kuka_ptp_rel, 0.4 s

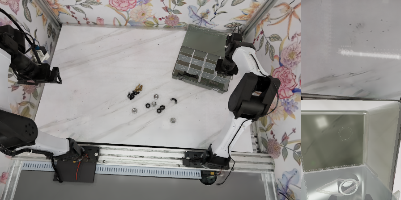R joints -8 128 102 -57 15 7, 445 -414 40, 6 -26 -96, -29 -93 24, 30. L joints 19 98 96 -89 0 14, 280 403 198, -1 0 -100, 10 -100 0, 95. Camera 30 -35 792, 31 1 -95, 5 -100 0

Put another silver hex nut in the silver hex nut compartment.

R: PTP_REL {A1 0.85, A2 -3.11, A3 7.48, A4 -10.88, A5 0.10, A6 0.94}
R: GRIP(29.2)
